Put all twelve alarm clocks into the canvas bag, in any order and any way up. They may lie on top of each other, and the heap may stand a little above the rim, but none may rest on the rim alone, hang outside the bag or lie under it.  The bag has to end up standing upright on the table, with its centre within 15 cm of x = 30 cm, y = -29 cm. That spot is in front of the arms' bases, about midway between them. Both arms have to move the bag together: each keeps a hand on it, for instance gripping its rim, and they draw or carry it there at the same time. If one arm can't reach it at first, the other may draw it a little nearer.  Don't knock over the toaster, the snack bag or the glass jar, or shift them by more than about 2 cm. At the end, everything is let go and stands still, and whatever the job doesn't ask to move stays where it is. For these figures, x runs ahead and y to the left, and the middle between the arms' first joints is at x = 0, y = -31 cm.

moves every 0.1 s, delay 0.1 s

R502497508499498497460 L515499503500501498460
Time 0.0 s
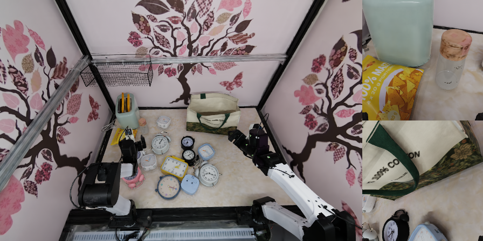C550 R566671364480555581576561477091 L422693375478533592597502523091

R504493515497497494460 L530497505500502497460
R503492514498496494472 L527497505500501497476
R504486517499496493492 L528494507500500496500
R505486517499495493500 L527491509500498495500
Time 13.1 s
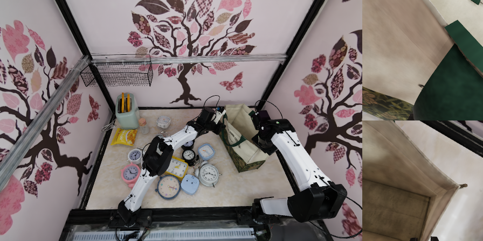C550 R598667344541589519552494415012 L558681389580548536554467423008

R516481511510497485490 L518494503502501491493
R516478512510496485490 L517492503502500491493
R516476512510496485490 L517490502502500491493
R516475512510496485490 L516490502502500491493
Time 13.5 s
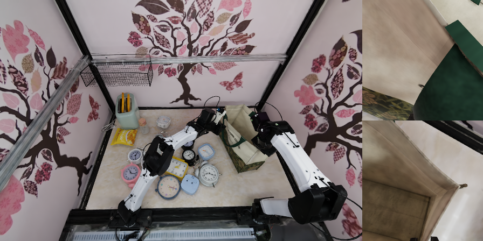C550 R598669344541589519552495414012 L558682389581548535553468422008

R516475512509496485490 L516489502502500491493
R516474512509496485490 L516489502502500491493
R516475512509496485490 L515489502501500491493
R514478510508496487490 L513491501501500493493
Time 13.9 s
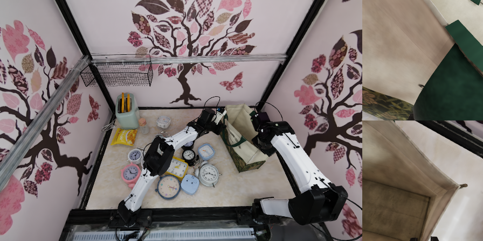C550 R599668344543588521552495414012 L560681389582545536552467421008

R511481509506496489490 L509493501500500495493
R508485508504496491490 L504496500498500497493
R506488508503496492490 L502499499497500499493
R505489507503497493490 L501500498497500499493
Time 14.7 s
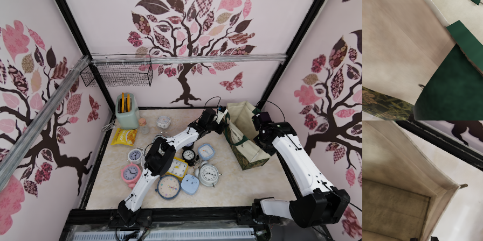C550 R601665345547585525552496415012 L562679390584539538551467420008

R505490507502497494490 L501501498497500500493
R505495507502497494490 L501507498497500500493
R504501507502497494490 L501512498497500500493
R504505506502497494490 L501516498497500500493
R504509506502497494490 L500520497496500501493
R503507505501497495490 L500519496496500501493
R503504505501497495490 L499516496496500501493
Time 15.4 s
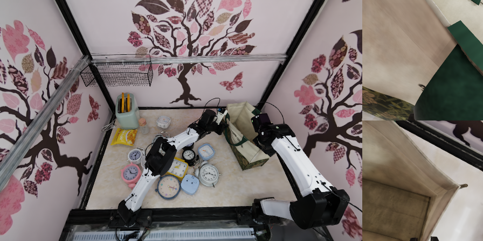C550 R602668345548584526552496415012 L563681391584538538551467420008

R503500505501497495537 L499512496496500501540
R503499505501497495537 L500510496496500501540
R507498505502500494527 L500509495498501502529
R518499502501507491500 L500510494500502503500
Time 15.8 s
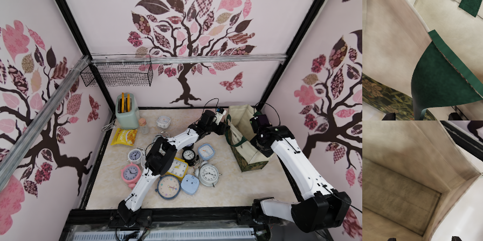C550 R597668346541586530561499421047 L562682391584537538552463423046

R521500502501509490500 L500510494501503504500
R521500501501510490500 L499510495501503504500
R521500501501510490500 L499509496501502504500
R519485502500509490500 L492506495501502504500
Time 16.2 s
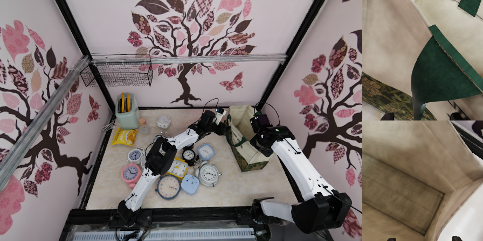C550 R597668347540586531562499421048 L563683391585537537550462422047

R518469502500508490500 L485503493501501503500
R515466502500506491500 L485499494
R512456497502502492500 L481480495
R509455490500498492500 L478457498506499495500
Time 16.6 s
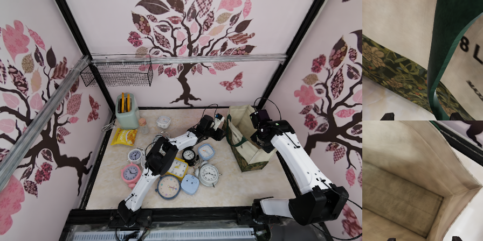C550 R598663349543585529559498419048 L559695387583546533552462423047

R508458489499497492500 L478448500507499494500
R502468488497490492495 L471446500507498494500
R496480487493483491495 L466452497506498496500
R490487487493477491500 L458459494505496498500
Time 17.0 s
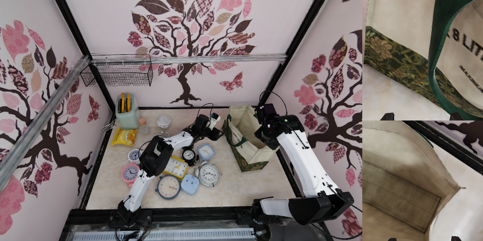C550 R597654347543585532563498422045 L552690385583545534552462423047

R487485489495475493500 L456460495505494499500
R493485491498481494500 L468463498505495498500
R492489491498481494500 L468463498505494499523
R490494491497479494500 L465466498505492500523
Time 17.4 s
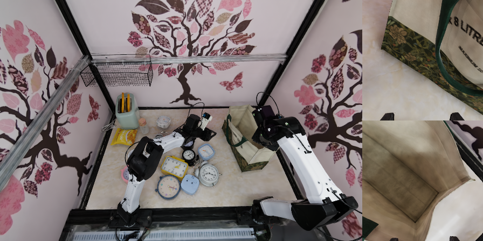C550 R592652345537586535578492439044 L540685382581546537555463426052

R492495492498483494500 L469472498504493501512
R492497492498482495500 L464471500504491501500
R490498493498480495500 L460472499503490502500
R492498495498483495500 L465478498502491503500
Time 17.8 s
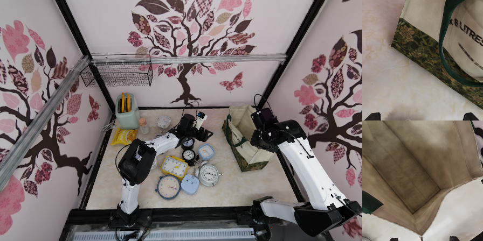C550 R588653342531587538589488455044 L531682379578547541559464428070

R490499496499481495500 L462477499502490504500
R488500496499479495500 L459477498502489504500
R491499497500483496500 L464483496501490504500
R490499497500482496500 L460482496501489505500
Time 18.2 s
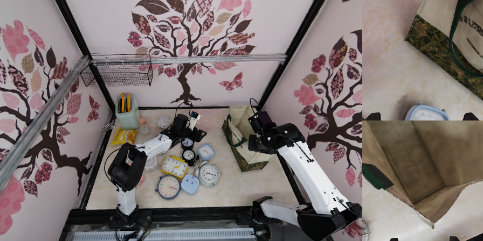C550 R583655340524589538595485474044 L521679378573550546566466433070

R488501498500480496500 L458481496501489505500
R491501498501483496500 L463485496500490505500
R490502499501481497500 L459484496500489505500
R488502499501479497500 L456485495500488506500
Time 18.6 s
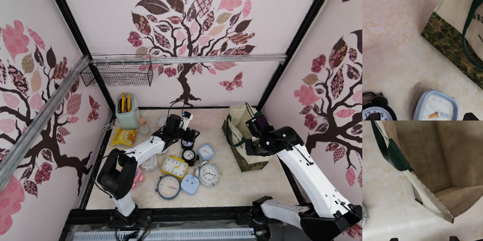C550 R579658338518591538598484493044 L511676376568553552572468438070

R490501500501483497500 L462489494500490505500
R488502500501481497500 L459486494500489506500
R487505500501479497500 L457486493500488506500
R490503500501482497500 L463489493500490506500
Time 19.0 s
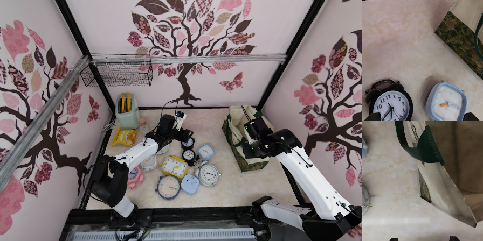C550 R574661336511592537598484512044 L501674374561556556578470445070

R490504500501481497500 L459488492500489506500
R488505501501479498500 L456489492499488507500
R491505501502483498500 L462492492499490506500
R489506501501481498500 L458490492499489506500
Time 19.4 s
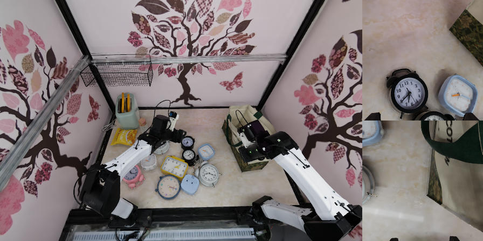C550 R570665334504594534594485531044 L491672372554559560584473452070

R487507501501478498500 L455491490499488507500
R489505502502482498500 L462493490499489506500
R488507501501480498500 L459491489499489506500
R487508501501478498500 L456491488499488507500
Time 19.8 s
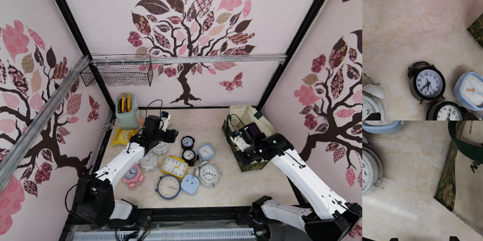C550 R567669333498595531587486548044 L481670370545562564589476460070

R490506502501482498500 L461493490499490506500
R489509502501480498500 L459492489499489507500
R487512502500478498500 L457492487498488507500
R489511502500482498500 L463494488498490506500
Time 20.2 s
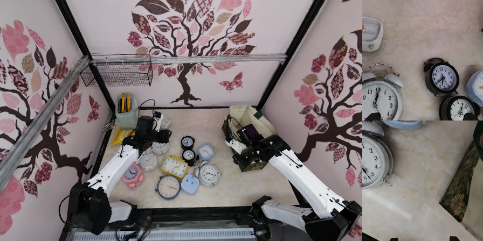C550 R563673332493596527576488564044 L471668368537564567593479468070

R488512502500480498500 L459493487498489507500
R487512502500478498500 L456493486498489507500
R489510502500481498500 L463495487498490507500
R488512501499480498500 L460493486498489507500
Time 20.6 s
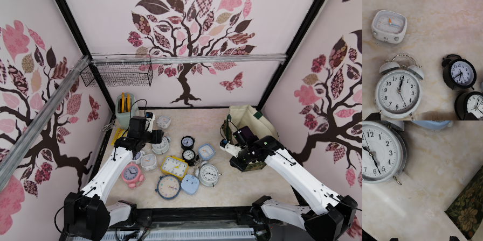C550 R560678331489597521563490577044 L460667366528567569596483478070

R487514501499478498500 L458492484498489507500
R490511500500482498500 L464492486499490506500
R489513500499480498500 L460490485499489507500
R487514500499477499500 L459489484499489507500
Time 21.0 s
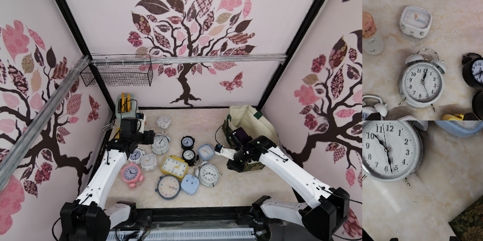C550 R556682330486598515547494588044 L449666363518569570598487487070

R490511501499481499500 L465491486499490506500
R490512500499481499500 L464488486499490507500
R490510500500481499500 L467487487500491507500
R490512499499481499500 L466486487500491506500
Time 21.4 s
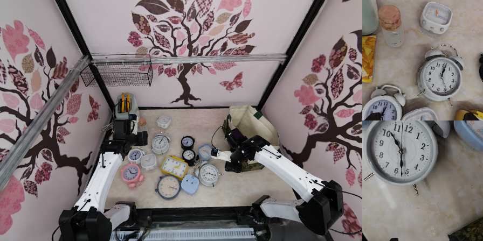C550 R553686329484598509533497594044 L441666361511571569599491494070

R493509499500486498500 L473484490502492505500
R495507500500488499500 L479482491502494505500
R495505500500489499500 L481483491502494505500
R496506500500490499500 L480483491502494505500
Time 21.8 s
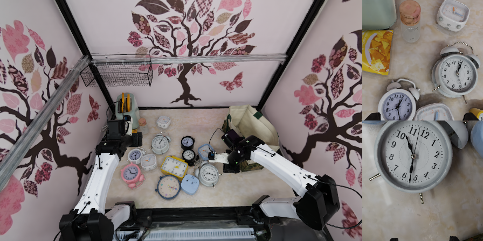C550 R550689328483598504518499598044 L433666358504573568600494501070

R497506499500491498500 L480483491502494505500
R497505499500491498500 L483483492502495504500
R498505499500492498500 L484483492502495504500
R498505499500492498500 L485483492502495504500
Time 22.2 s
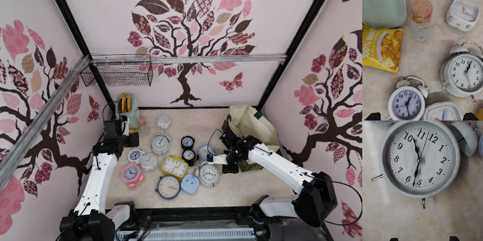C550 R549691328482598502510500599044 L429665357500574567600496505070

R498504500500493499500 L485484492502495504500
R499504499500494499500 L487484493503495504500
R500503500500496498500 L489484493503496503500
R501502500500497498500 L492484494503496503500
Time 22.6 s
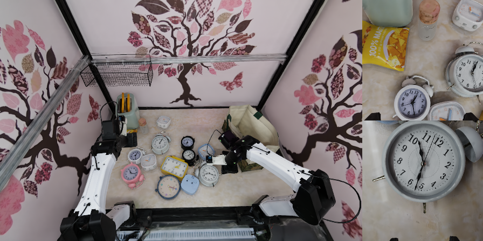C550 R548692328482598500505501600044 L427665357497574567600497507070

R501501500500498498500 L492485494503497503500
L493485494503497502500
L494485494503497502500
L495486495502497502500
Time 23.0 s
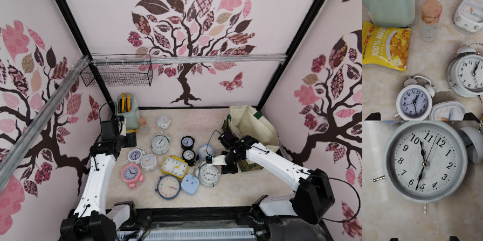C550 R548693328482598499504501600044 L426664356496574568600498508070

L497491498
R501499502 L498498499
R501499502 L499503499
R501498502 L500504500
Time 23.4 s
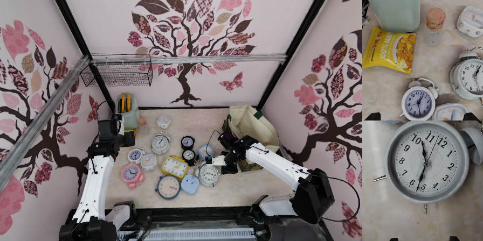C550 R548693328483598499503502600044 L425660355493572569600500509070

R500498502 L500503500
R500498502 L500502501
R500498502 L501502501
R500498501 L501502501
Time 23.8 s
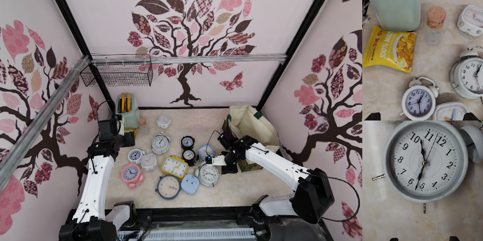C550 R548693328484599500503501600044 L425660355493572569600500510070

L500502501
L500502501
L500502501
hold
hold
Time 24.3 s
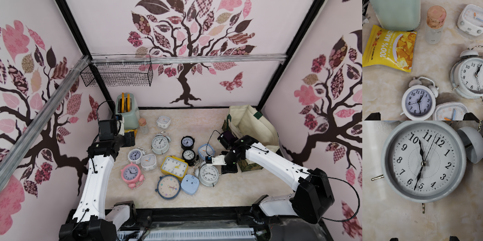C550 R548693328483599500503500600044 L425661355493573569600500510070

hold
R507508500
R515516500
R515531499500501500500
R512537498
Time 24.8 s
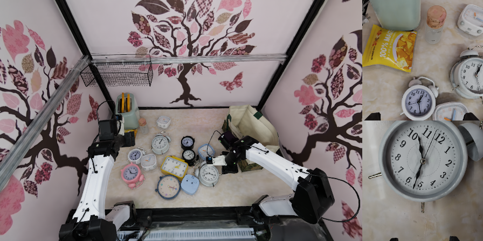C550 R550695328484599500503501600044 L425661355493573568600500510070

R504529500
R498524504503500502500
R496523505502501502500
R497526502
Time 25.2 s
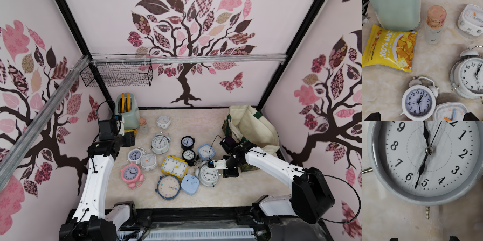C550 R552703327484599500503500600044 L424661355493573568600500510070

R498520500
R498517500
R498515500
R499517498
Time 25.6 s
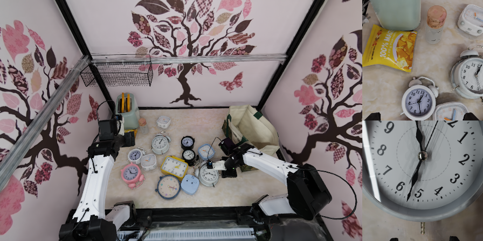C550 R551708328484599500503500600044 L424661355493573568600500510070

R500517496
R500517496
R499516496
R499515496
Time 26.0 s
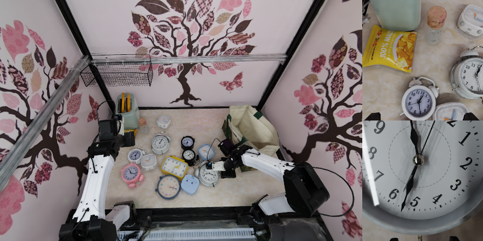C550 R551711329483599501503500600044 L424661355493572569600500510070

R499512495
R500509495
R501508494
R502508494
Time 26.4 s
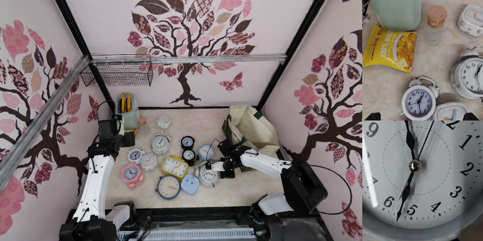C550 R550713329483599502503499600044 L424661355493573569600500510070

R502508493
R502508493
R501506494
R500503497
